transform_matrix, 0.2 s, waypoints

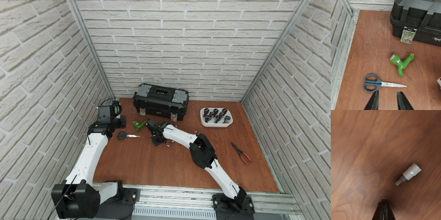R 333 119 14, 19 13 -97, 59 -81 0, 4. L 350 333 234, 71 6 -70, 7 -100 -1, 21. Camera -93 37 870, 64 5 -77, 6 -100 -1
right matrix: 0.786 0.589 0.186 0.333 0.574 -0.808 0.133 0.119 0.229 0.002 -0.973 0.014; gripper: 0.004
left matrix: 0.696 0.075 0.714 0.350 0.047 -0.997 0.058 0.333 0.717 -0.007 -0.698 0.234; gripper: 0.021

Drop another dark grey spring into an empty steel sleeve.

right matrix: 0.788 0.589 0.181 0.324 0.573 -0.808 0.137 0.107 0.227 -0.004 -0.974 0.049; gripper: 0.000
left matrix: 0.695 0.074 0.715 0.350 0.047 -0.997 0.058 0.332 0.717 -0.007 -0.697 0.234
